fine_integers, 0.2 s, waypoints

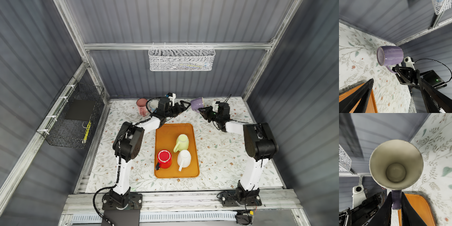R 508 -157 139, 72 59 -35, -13 -38 -92, 14. L 497 -48 189, 51 -82 -26, -27 -44 86, 90. Camera -124 61 901, 63 -1 -78, -2 -100 -1
50826,-15733,13897,-18872,6605,-7197,1401,49723,-4803,18858,18987,715,7178,9003

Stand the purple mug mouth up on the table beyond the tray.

52216,-16535,15838,-20291,5711,-9498,54,45483,-3495,14630,22466,249,6207,9075
